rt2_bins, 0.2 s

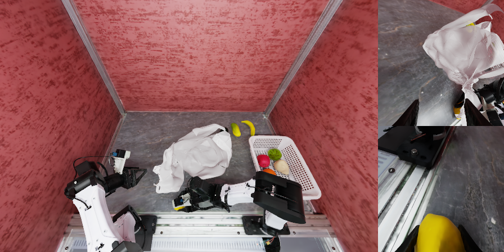R 83 100 25, -16 79 -60, 95 29 13, 44. L 182 270 202, 59 -60 -53, -34 -79 51, 55. Camera -51 57 799, 63 0 -77, 0 -100 1

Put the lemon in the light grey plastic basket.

0 130 115 139 128 128 128 143 128 128 128 128 128 128 101
